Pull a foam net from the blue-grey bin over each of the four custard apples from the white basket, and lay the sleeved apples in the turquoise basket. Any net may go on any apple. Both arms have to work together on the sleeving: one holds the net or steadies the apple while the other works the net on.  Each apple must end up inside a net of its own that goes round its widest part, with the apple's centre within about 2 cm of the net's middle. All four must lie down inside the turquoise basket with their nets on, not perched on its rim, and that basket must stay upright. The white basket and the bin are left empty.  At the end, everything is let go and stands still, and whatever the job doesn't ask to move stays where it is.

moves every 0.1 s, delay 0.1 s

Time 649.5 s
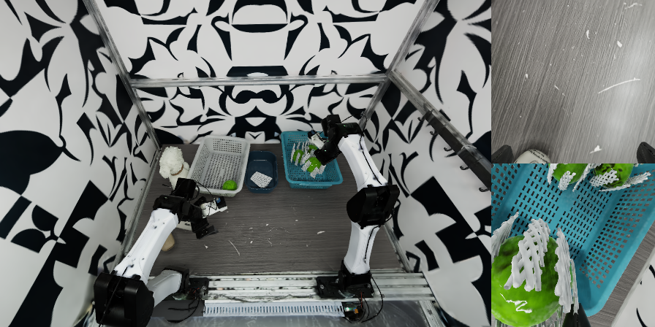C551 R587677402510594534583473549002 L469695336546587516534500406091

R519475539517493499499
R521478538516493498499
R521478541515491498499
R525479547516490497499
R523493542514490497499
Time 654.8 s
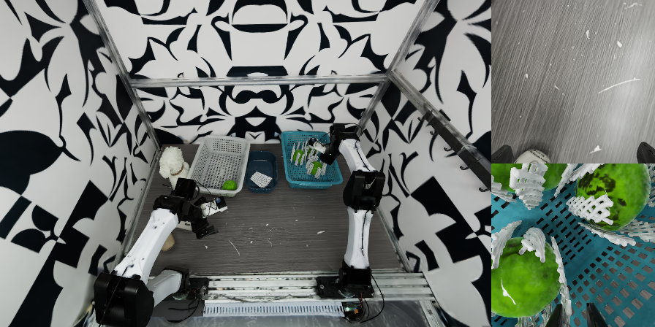C551 R601706426502593537564470571021 L469695336546587516534500406091

R499487485495500500500
R499478483495500500500
R499471483496500500500
R499468482496500500500
R499469479495500500500
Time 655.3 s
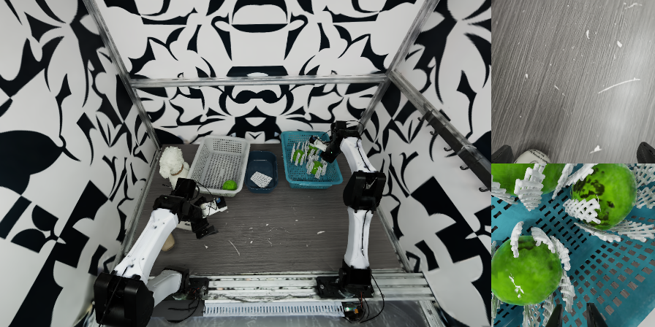C551 R601700425502593537564470571021 L469695336546587516534500406091

R499477480495500500500
R499487481494500500500
R499496482494500500500
R500495485495500500500
R500495487496500500500
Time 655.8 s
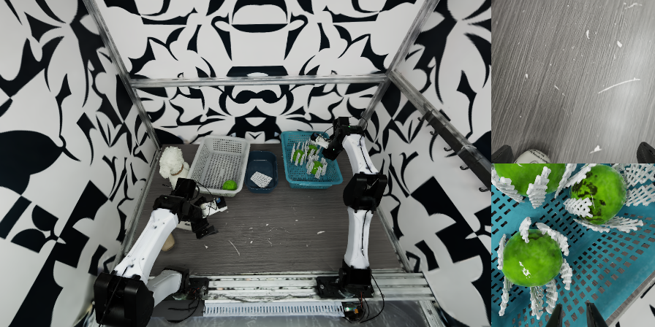C551 R601696423502593536564471571021 L469695336546587516534500406091

R500495487496500500500
R500494490
R500493493
R500492496
R500492499
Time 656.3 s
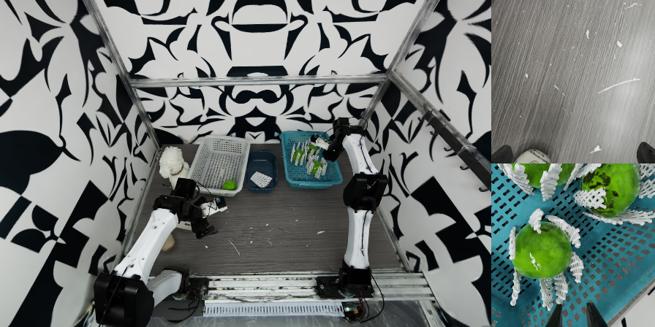C551 R601695420501595532564474572021 L469695336546587516534500406091

R500495500
hold
R501502501
R501503501
R500503501
R500503501
R501502501
R501503501
R500502501
R500502501
R500502501
R486499497499500501540
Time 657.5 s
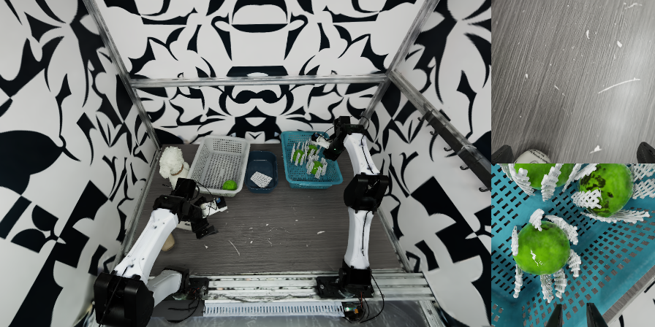C551 R601694420502594533564473572021 L469695336546587516534500406091

R472496494499499502540
R463493491499500503540
R453490488498499503529
R452488485498500504520
R456488484498501504506
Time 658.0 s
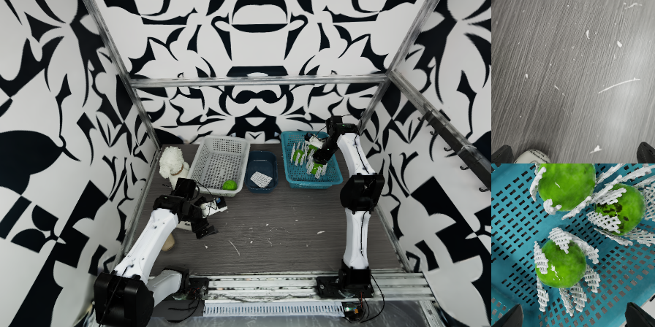C551 R588692418498594533562475574088 L469695336546587516534500406091

R459488484499502504500
R458489484499502504500
R458492484498502504500
R457495484498501505500
R457496484498501505500
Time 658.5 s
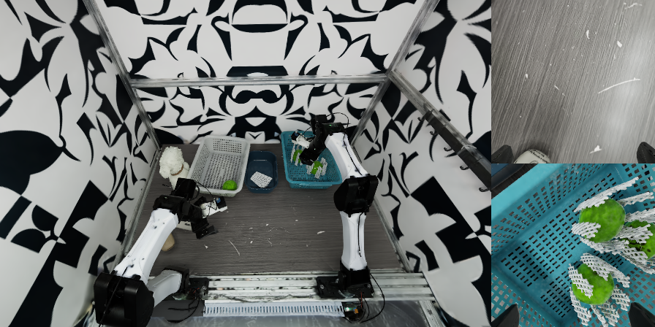C551 R569688414493594533562478575088 L469695336546587516534500406091

R458495484498502505500
R456495485499501506500
R455497485499501506500
R456497485500501506500
R455497487500501507500
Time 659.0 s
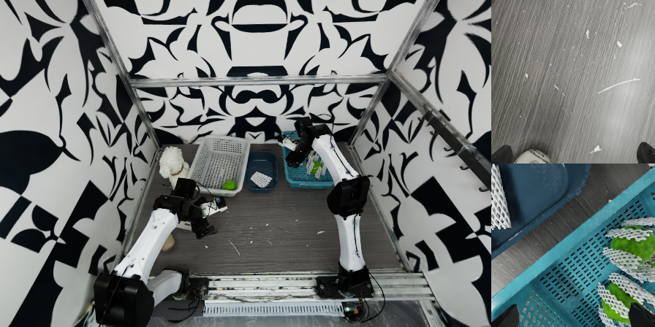C551 R552688409489594532562482576088 L469695336546587516534500406091

R454497488500501507500
R455497489500501507500
R454499490499501507500
R453500491499501507500
R454503492498501507500
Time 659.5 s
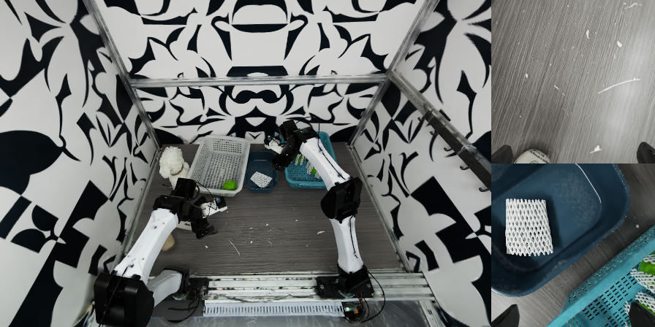C551 R535684405481592534562484577088 L469695336546587516534500406091

R459525492494500505500
R466541492491500504500
R472548493491500503500
R480541496493501503500
R486538499493501501500
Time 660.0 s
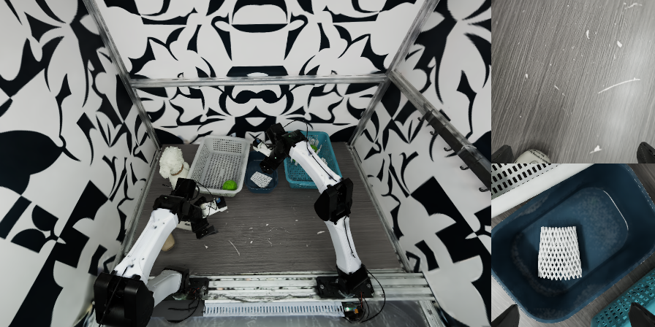C551 R525691402477593529562491578088 L469695336546587516534500406091

R490534501493500501500
R492535501492500500500
R493532500493500500500
R495526500494500500500
R496522499494500500500
